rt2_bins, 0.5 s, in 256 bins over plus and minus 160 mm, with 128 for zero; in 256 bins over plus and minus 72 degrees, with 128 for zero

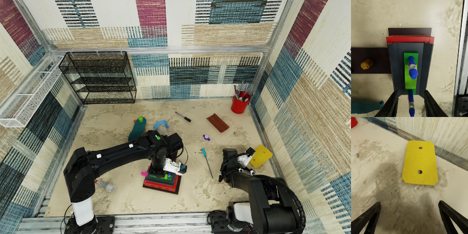R 252 -404 37, 50 -62 -61, -79 -62 -1, 92. L 188 8 118, -2 3 -100, -97 22 3, 39. Camera -122 -65 881, 63 0 -77, -3 -100 -2

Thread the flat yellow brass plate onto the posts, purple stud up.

0 132 108 121 125 128 124 1 128 128 128 128 128 128 149
